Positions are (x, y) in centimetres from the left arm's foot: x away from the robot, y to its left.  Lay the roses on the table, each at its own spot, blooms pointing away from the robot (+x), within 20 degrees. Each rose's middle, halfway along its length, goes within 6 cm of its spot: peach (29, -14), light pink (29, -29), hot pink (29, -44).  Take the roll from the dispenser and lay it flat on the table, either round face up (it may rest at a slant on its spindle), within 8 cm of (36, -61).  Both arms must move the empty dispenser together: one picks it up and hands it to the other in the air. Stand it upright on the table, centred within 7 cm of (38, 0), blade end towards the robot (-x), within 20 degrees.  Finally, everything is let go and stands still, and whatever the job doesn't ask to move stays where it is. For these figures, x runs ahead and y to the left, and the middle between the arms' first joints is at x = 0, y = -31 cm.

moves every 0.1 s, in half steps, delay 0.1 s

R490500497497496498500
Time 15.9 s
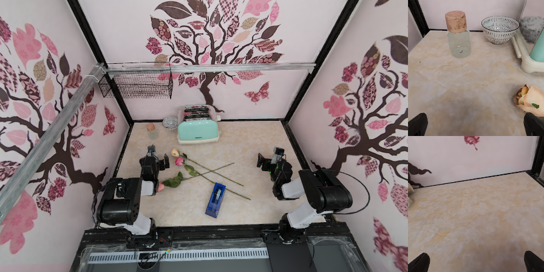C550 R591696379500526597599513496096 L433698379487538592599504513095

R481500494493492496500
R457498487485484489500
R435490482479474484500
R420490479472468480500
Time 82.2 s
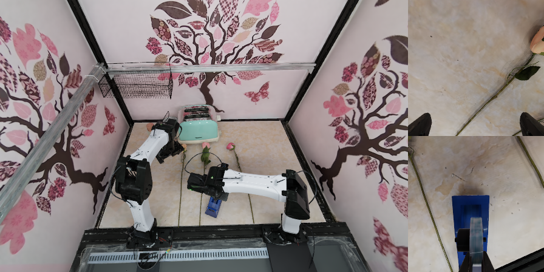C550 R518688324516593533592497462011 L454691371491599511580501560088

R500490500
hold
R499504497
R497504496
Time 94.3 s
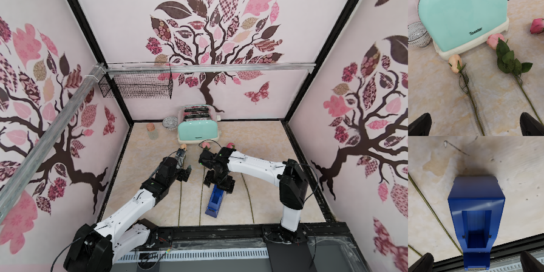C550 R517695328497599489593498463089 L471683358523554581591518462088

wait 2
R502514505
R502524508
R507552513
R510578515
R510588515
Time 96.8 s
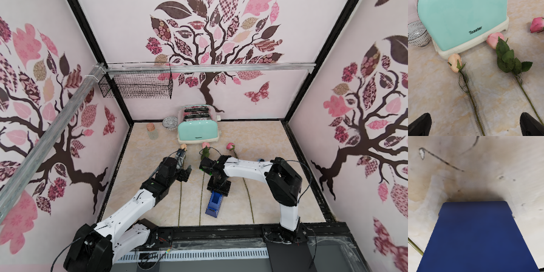C550 R519710329500599488593496463059 L471683357523554581591518462088

R495406504502500505490
R501426498501500507490
R505442496499500506490
R504450497501500507490
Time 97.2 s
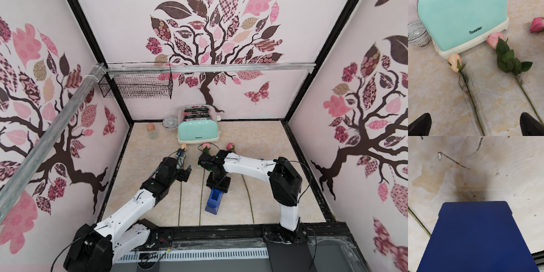C550 R518704330501599488593494463059 L471683357523554581591518462088

R498452499501498510490
R494452499503498511490
R493452501505500512490
R492456502505500512490
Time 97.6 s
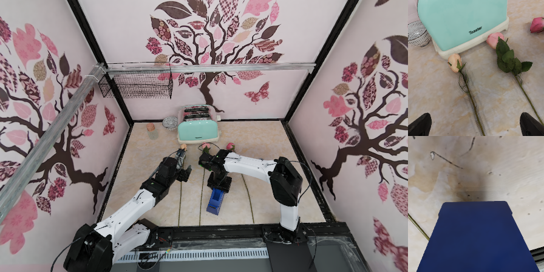C550 R519702330501599488593494463059 L471683357523554581591518462088

R495466502504500509490
R496486500
hold
R499508497
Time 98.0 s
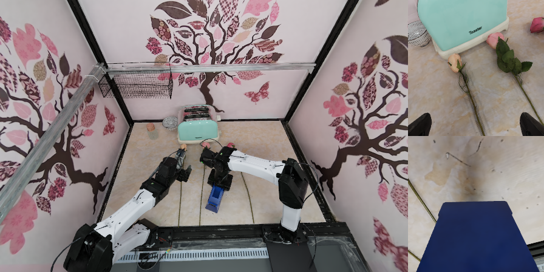C550 R518697330497599490593499463059 L471683357523554581591518462088

R498508499
R498508499
R498508499
R500508500
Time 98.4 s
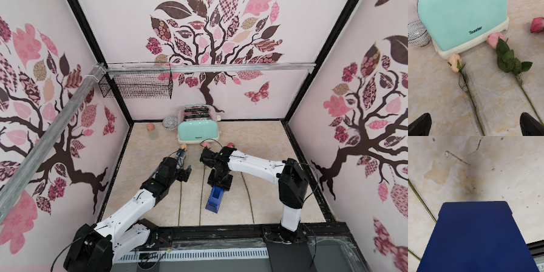C550 R518697330497599490593499463059 L471683357523554581591518462088

R500508500
R500508500
R500508500
R500508500
R500506500
R501506498
R501506498
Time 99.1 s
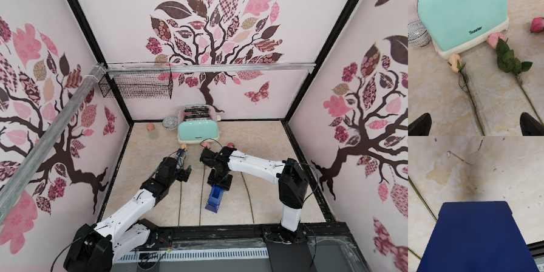C550 R518697330497599490593500463059 L471683357523554581591518462088

R495506513500500500490 L510494490
R488504530501500503490 L522488480
R476500555504502509490 L539480462
R462490580507502516490 L543474455500494500500
R455482589511502522490 L544466454501490498500
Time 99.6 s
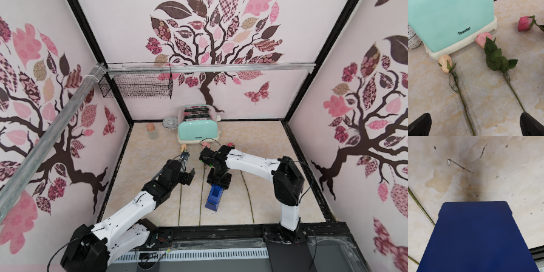C550 R517700336496599489592499462059 L479683351528555579588518456088

R452482586511500522490 L540468456501486498500
R454484578510498519490 L538478457503482499500
R455486573508498518490 L536488456503480499500
R465486551507498516490 L516492475503480499500
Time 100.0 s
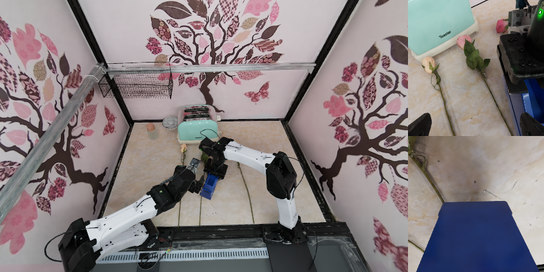C550 R511699349488599493592508461059 L490680340530555578586519453088

R476484535507498513490 L511500484503478499500
R482482520504498509490 L509502489504480497500
R481482517504498509490 L518504485504484497500
R480482519504498509490 L517502486504486497500
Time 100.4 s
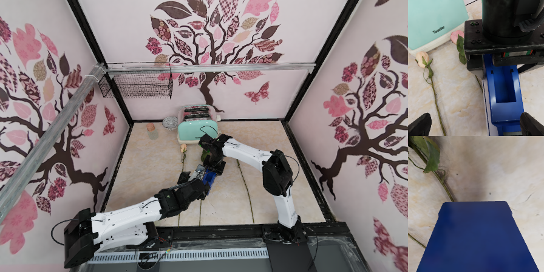C550 R509699352485599494591512461059 L494683335528555578587519456088

R485484519505500507490 L511498492504484497500
R486486517503500506490 L509496496504486497500
R487486516503500506490 L503490502504486497500
R488484514503500506490 L503490504504488497500
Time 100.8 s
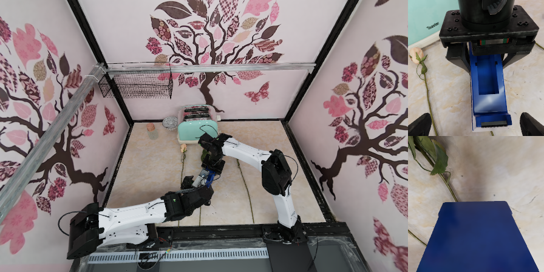C550 R509700354484599494591512461059 L497684332526556579588519457088

R487484511503500506490 L503490502504488497500
R488484509503500506490 L507494499505490498500
R488484509503500506490 L507494499504492500500
R491486509504500505490 L506494501504490500500
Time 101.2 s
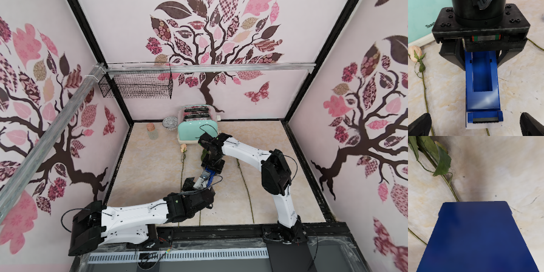C550 R508699354483598494591513461059 L498685331526555579589519458088

R494490506 L502490505505490498500
R498494503 L501488507505490498500
L497486510505492498500
L497486510504492500500
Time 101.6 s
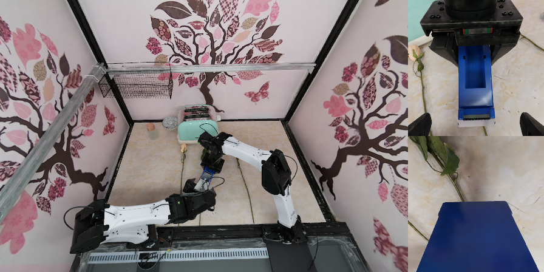C550 R508698354482598495591514461059 L499686330525555579589519459088

L497488510504492500500
L497488510504492500500
L498490508503494499500
L497494505
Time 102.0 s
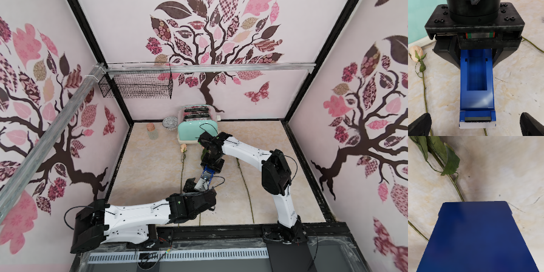C550 R508698354482598495591514462059 L499684331524554581590519461088

L498498503
hold
hold
hold
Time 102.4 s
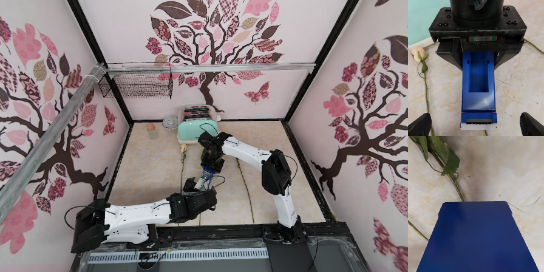C550 R508698354482598495591514462059 L499684331523554581590519462088

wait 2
L502508505
L503516511
L509538525
L510554535498500499500
L509554530
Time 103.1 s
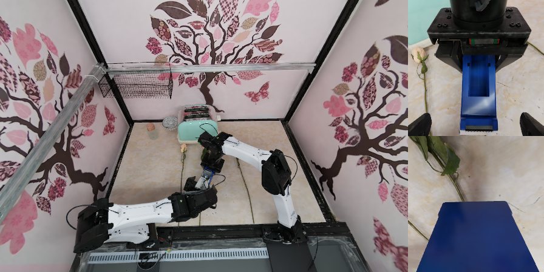C550 R508698354482598495591514462059 L499687335521553582591519464088

L512548523497506498500
L514536519498506495500
L512538520498506495500
L509540517497506498500
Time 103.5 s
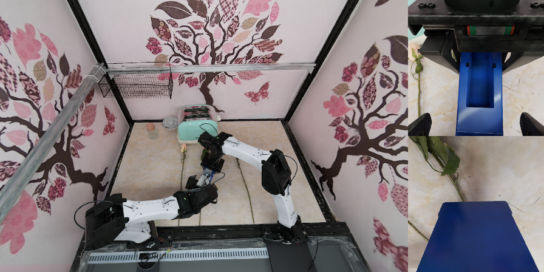C550 R508698355482598495591514462059 L500693339520554582592518465088

L507534513497506498500
L506524506497506498500
L504524505498506499500
L502526505498506499500
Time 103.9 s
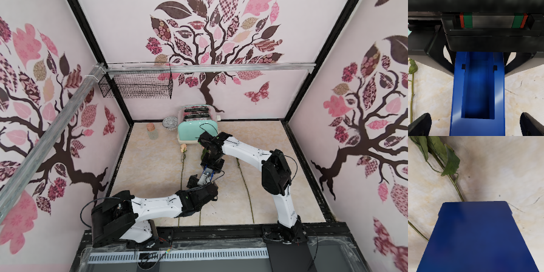C550 R508698355482598495591514462059 L502695341521554582592517465088

L499532506497506501500
L499532506497506501500
L500526504497506501500
L500522500497506501500
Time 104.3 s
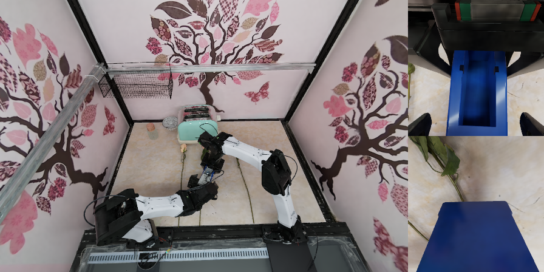C550 R508698355482598495591514462059 L502697343521554582592517465088

L498520499497506501500
L497518496496506503500
L496520495496506503500
L494520494496506503460
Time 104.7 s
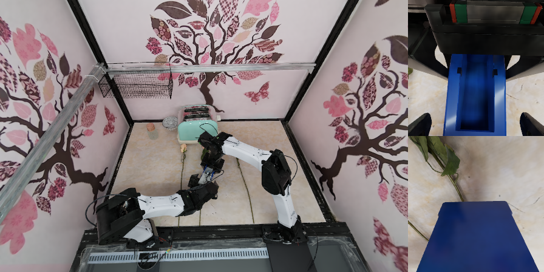C550 R508698355482598495591514462059 L502697343522553582592516465088

L494520494496506503460
L495516497496504503460
L497512496496504503460
L497512494496502503460
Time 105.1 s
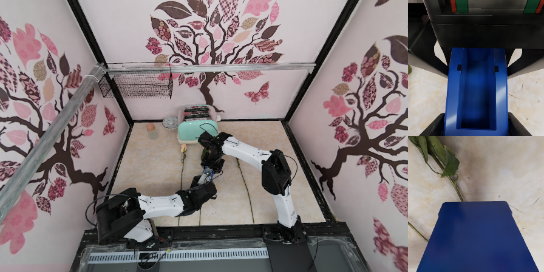C550 R508698355483598496591514461059 L502698343523553582592516464056

L497512494496502503460
L496512495
L496512495
L496510495
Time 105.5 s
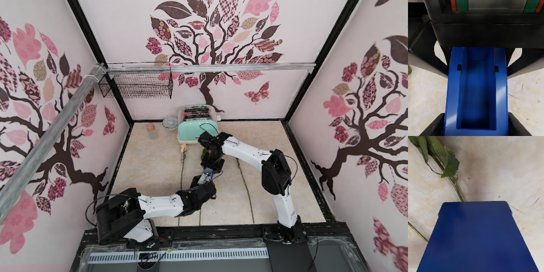C550 R508698355483598496591514461059 L502698343523553582592516464056

L496510495
L496510495
L496510495
L496510495
L496510495
L496510495
L497510496
L497508496
L497508496
L497508496
L497508496
L497508496
L497508496
L497508496
L497506496
L497506496
L497506496
R498500499499498502531 L497506496
R498500499499498502531 L497506496
R498500499500500500526 L499504497
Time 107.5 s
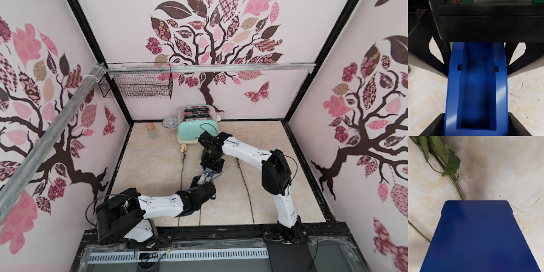C550 R506697354479598494592517464087 L499706339522563575589519458056

R510510503501506494500 L520448525518492485490
R512520502500510491500 L532426536526490478490
R514522503499510490500 L532426536526492478490
R512520502499508490500 L531428535526492478490
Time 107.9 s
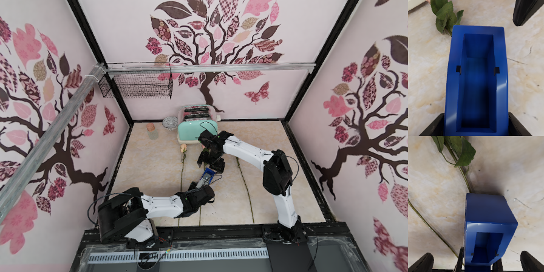C550 R506695354478597495591519464089 L498708338520565573588520457056

R517504503499506490500 L527434533525492480490
R519488504498504492500 L521442528521492482490
R527460506497502496500 L514454519518494485490
R533434511497502501500 L509466512512496486490
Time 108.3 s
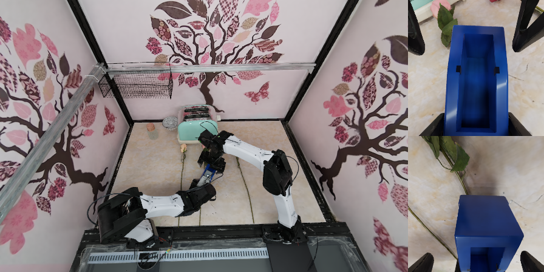C550 R508694355480598495591517462089 L500703341521559578590519461056

R535430511 L505478507508498490490
R552432501499498511500 L479490509504496493490
R567438491498496520500 L455496511500494496490
R556456485497494517500 L456502510499494497490
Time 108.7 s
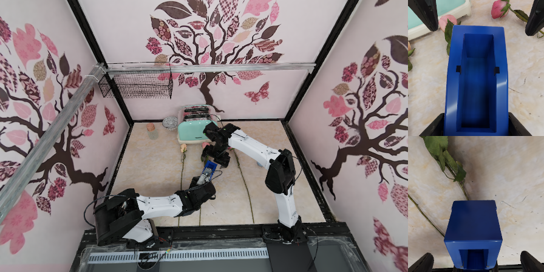C550 R515685358477597496589519459089 L499698343522554581592516465056

R533472491497494514500 L439512514497494498490
R507492492496492511500 L433522518493494501490
R502506485495490509500 L418524523491492500490
R502506488496492507500 L444522515492498498490
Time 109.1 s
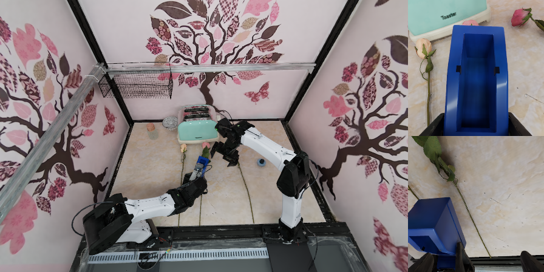C550 R521682357473596496588523459089 L487696349514552584596514475056

R499496493499494506500 L452522512492502498490
R497488498501496507500 L449526513491502495490
R497490498501496507500 L435524521490498492490
R497490498501496507500 L454520513492502493490
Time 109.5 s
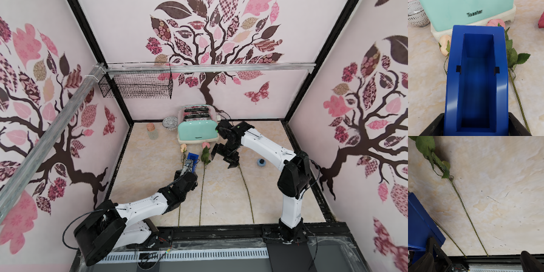C550 R521682357472596495588523459089 L475696353508553585598513483056

R497490498501496507500 L460520514493504492490
R497494496 L459524516494506490490
R497498496 L442526522494500490490
L461522513496504491490
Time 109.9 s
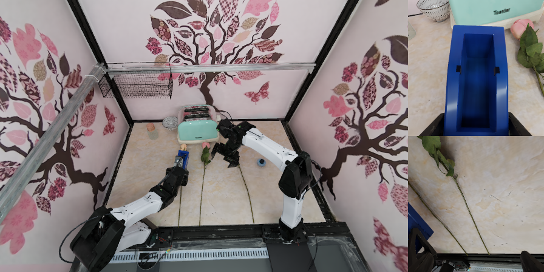C550 R521681357470595495588526461089 L463697358502554584599511491056

L469522515497508489490
L467524518498508487490
L450528527499504486490
L469530519497508489490
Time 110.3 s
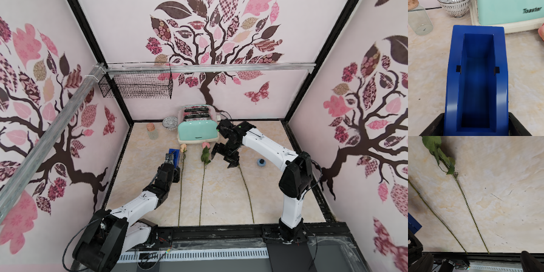C550 R521681356469595494588526461089 L452698362496554584600509499056

L474534518497512489490
L472534521500512488490
L460534526501508487490
L473528519501510487490
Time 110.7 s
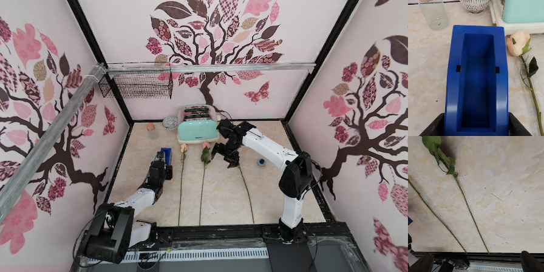C550 R521681356469595495588526461089 L441702365492556582600507505056

L488526518502514488490
L496522519505516487490
L498524520507514488490
L500522516506514490490
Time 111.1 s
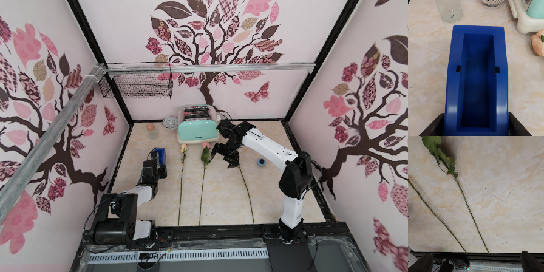C550 R521681356469595495588526461089 L434707367491558581600505508056

L508512514508514490490
L516512511508516490490
L520514509508516490490
L522520505506516490490
